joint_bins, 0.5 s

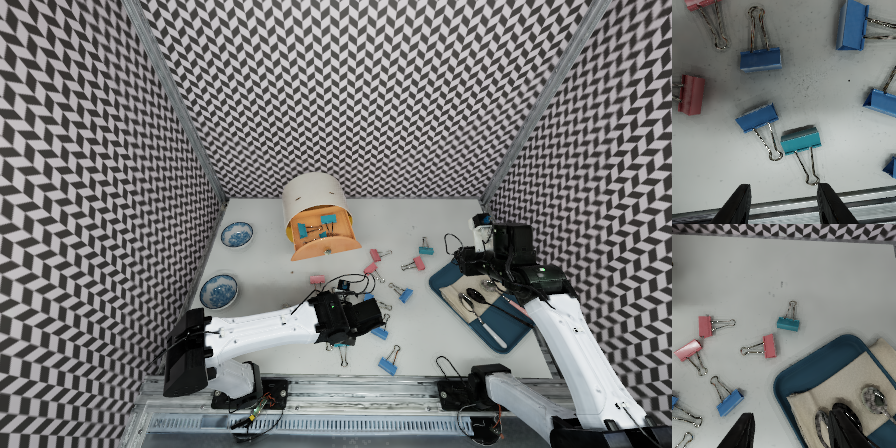R joints 5 59 64 -49 0 0, 297 -278 253, 70 7 -72, 10 -100 0, 46. L joints -71 83 66 -66 -20 -59, 140 71 137, 34 -1 -94, -18 -98 -6, 40. Camera -103 64 880, 63 1 -78, 1 -100 -1

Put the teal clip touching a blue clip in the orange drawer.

128 128 128 128 128 128 126 100 147 118 143 129 67 112
